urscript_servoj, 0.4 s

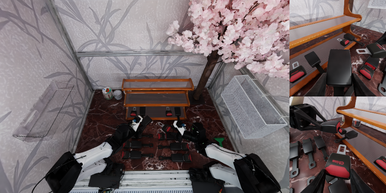R joints 23 68 13 30 -38 -14, 234 -89 123, 41 85 -32, 90 -44 -2, 47. L joints -36 58 13 26 4 1, 254 99 145, 71 -62 -32, -66 -75 0, 46. Camera -125 51 905, 63 5 -77, 6 -100 -1
servoj([0.4086, 1.1942, 0.2315, 0.5303, -0.6674, -0.2463]) # right
rq_move(126) # right
servoj([-0.6316, 1.0122, 0.2339, 0.4591, 0.0698, 0.0158]) # left
rq_move(129) # left

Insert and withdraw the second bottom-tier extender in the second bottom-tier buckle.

servoj([0.8048, 1.4415, 0.2911, 0.8552, 0.3489, 0.1296]) # right
rq_move(250) # right
servoj([-0.9092, 1.3573, 0.3725, 0.5331, -0.8514, -0.3599]) # left
rq_move(255) # left
